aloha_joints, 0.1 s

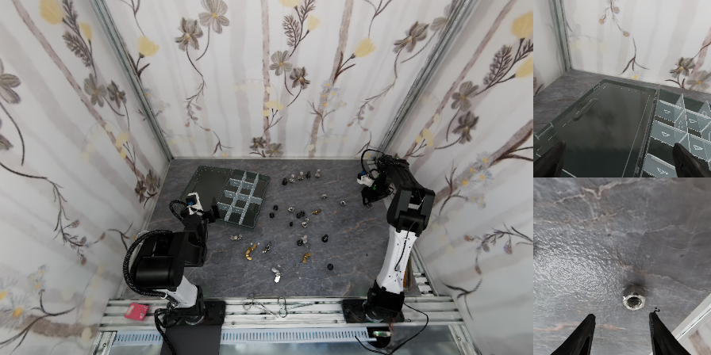R joints -16 135 115 -71 0 -37, 438 -424 47, -3 1 -100, 36 -93 -2, 47. L joints 1 91 14 68 -6 -8, 377 323 132, 98 10 -16, 12 -98 12, 93. Camera -125 80 907, 63 -2 -77, -1 -100 2
[0.024, 1.596, 0.246, 1.186, -0.113, -0.144, 1.00, -0.276, 2.360, 2.009, -1.246, -0.002, -0.640, 0.50]

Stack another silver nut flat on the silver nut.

[0.024, 1.596, 0.246, 1.186, -0.113, -0.144, 1.00, -0.290, 2.352, 2.023, -1.249, 0.003, -0.644, 0.50]
